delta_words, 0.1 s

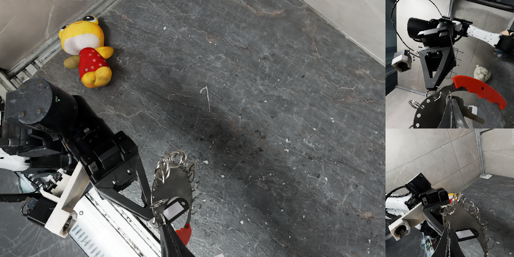R -27 380 -28, -33 16 93, 90 36 26, 1. L -61 417 6, 66 -14 -74, -9 96 -25, 2. Camera 750, 0 97 26, 100 0 0

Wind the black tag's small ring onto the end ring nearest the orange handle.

R left 1 down 8 near 1 tipnear 2 tipright 1 close 1 L left 1 up 8 away 1 tipright 2 close 2
